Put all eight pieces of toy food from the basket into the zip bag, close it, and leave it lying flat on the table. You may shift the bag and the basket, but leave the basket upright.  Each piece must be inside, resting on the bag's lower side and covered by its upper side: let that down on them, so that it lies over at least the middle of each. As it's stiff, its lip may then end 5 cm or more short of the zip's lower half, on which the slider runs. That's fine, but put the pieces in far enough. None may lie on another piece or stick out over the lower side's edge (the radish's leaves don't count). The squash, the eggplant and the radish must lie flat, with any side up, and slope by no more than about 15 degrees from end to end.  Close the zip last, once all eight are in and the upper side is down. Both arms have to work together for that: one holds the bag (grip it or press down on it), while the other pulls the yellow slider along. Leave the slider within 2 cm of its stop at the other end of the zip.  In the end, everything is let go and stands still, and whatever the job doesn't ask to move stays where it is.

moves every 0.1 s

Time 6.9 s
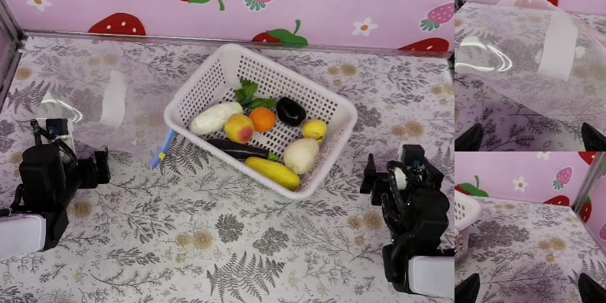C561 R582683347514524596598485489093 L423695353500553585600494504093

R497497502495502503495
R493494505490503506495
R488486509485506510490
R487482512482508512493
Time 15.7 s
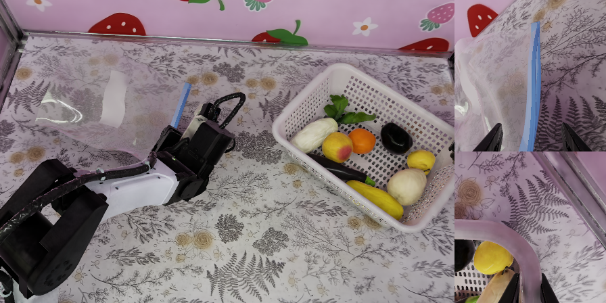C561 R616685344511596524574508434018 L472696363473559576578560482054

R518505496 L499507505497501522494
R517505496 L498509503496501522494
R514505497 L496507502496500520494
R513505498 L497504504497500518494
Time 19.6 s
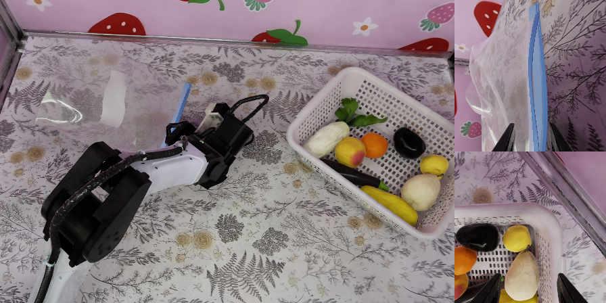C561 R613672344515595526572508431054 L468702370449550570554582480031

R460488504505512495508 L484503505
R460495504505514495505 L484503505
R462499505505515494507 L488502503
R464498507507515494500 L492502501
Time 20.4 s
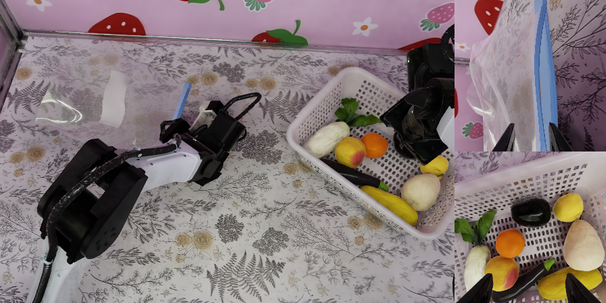C561 R584671352527591531559510420069 L465703372448549570553583481031

R482501506506513494500 L496500499
R488503506505512494500 L497498500
R491502506504510494500 L499498500
R492499507505508495500 L499498499
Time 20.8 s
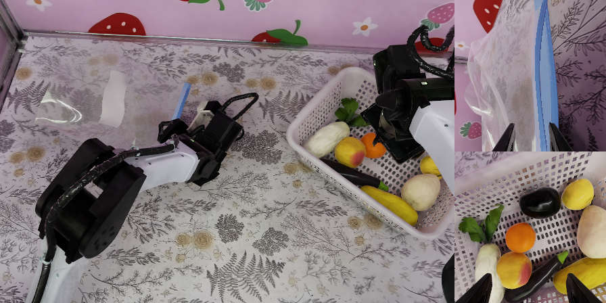C561 R577673353532590531552511415070 L464703372448550569554582481031

R493497506505506495500
R495497505504506495500
R496498505503505495500
R496498505503504495500 L501498500
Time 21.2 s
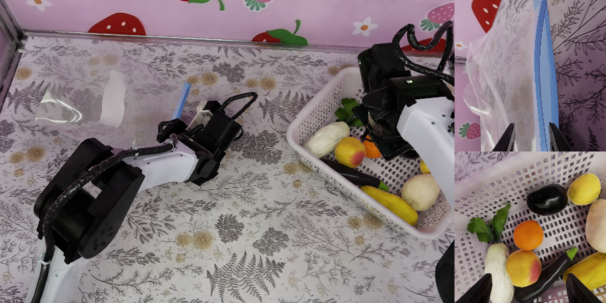C561 R574673355534588533548514414070 L464704372449551569554582480031

R497499503502504495500
R497498502502504495500
R499498502501503495500
R502498500500502495500
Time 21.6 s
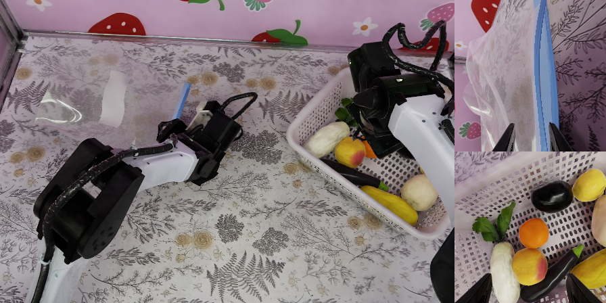C561 R572673356535587534546515413070 L464704372449551569554582480031

R505499498500501496500
R505499497499501496500 L501498501
R505499497499501496500 L501498501
R505499497499501496500 L501498501
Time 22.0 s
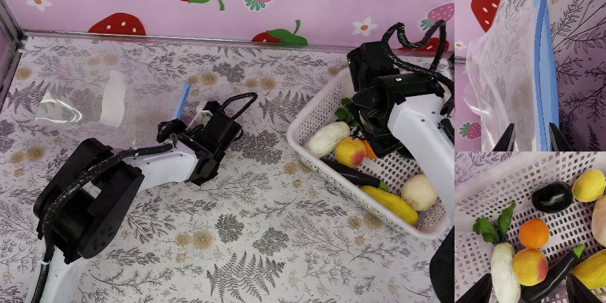C561 R572672356536587534546515412070 L464704372449551569554582480031

R504499497499501496500 L501498501
R503499498500500497500
hold
hold
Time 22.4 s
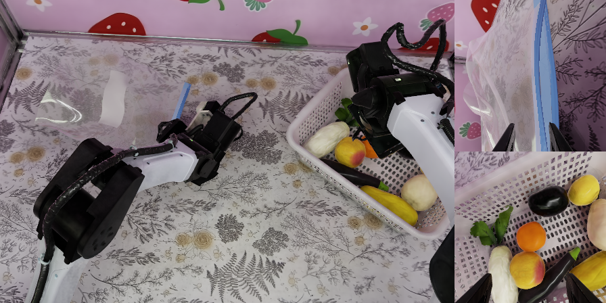C561 R573672356539586533546513412070 L464704372449551569554582480031

hold
hold
hold
L500497501501500500491
L500495501501500500491
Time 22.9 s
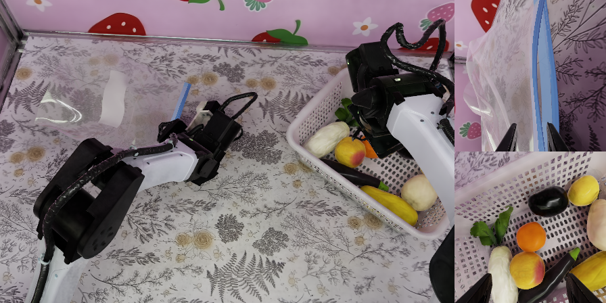C561 R573672356539586533546513412070 L464703372449551569554582480025

L499491501501500500487
L499489501501500500491
L498487501501500500489
L498486501500500501494
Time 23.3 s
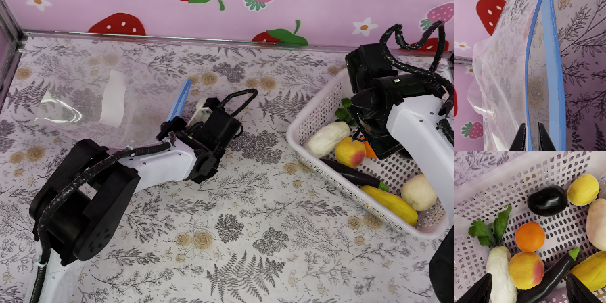C561 R573673356539586533546513412070 L464700372449551570555582481009

L497486501500500501490
L496487501499500501492
L496491500499500501493
L496495500499500501493
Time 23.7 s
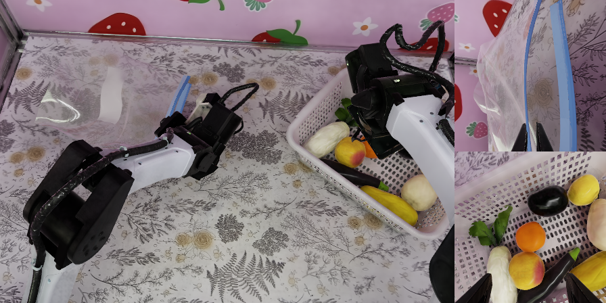C561 R573673356539586533546513412070 L464696372449550570554582480008

L496499500499499501493
L497501501
L497501501
L497502501
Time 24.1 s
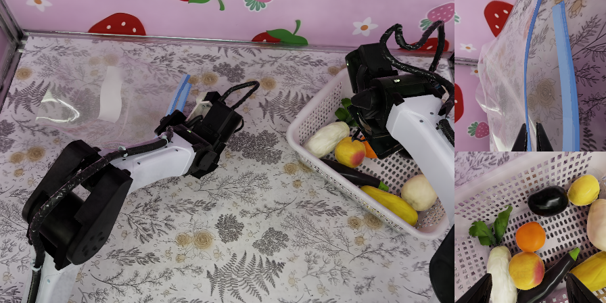C561 R573673356539586533546513412070 L464696372449551570554582480008

L496503500
L497503500
L498503500
L499503499
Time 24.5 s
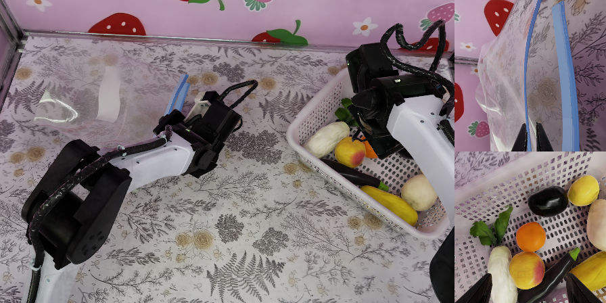C561 R573672356539586533546513412070 L463696372449551569554582480008

L500503499
L500503499
L500503499
L500490492500502500493
L501477485500504500493
L501463477500506500493
L503451473500507499493
L507449470499509498493
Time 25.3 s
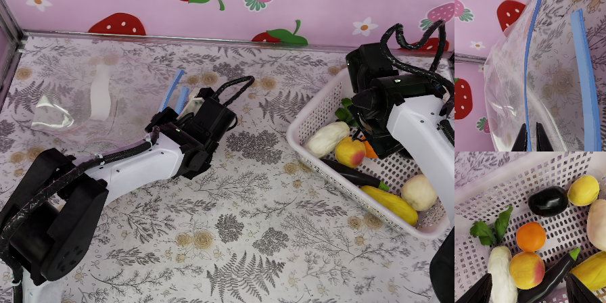C561 R573672356539586533546513412070 L461684368451550571555581481008

L510455467498510498493
L512465462495511498493
L513471460493512497493
L514474457492513496493
